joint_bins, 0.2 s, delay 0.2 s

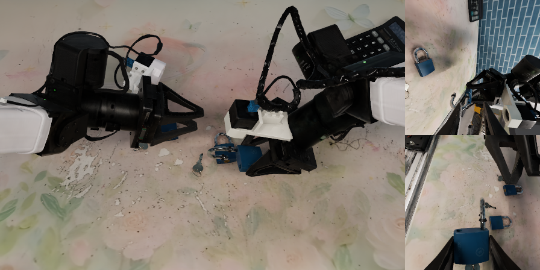R joints 25 89 56 -39 -39 -66, 244 -76 114, -5 67 -74, 99 11 4, 45. L joints -25 93 43 18 54 -64, 292 19 150, 11 -94 -32, 5 -32 95, 31. Camera -117 -12 716, 56 2 -83, 2 -100 -1

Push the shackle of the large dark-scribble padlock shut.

128 126 128 129 129 129 0 128 128 128 128 128 128 85
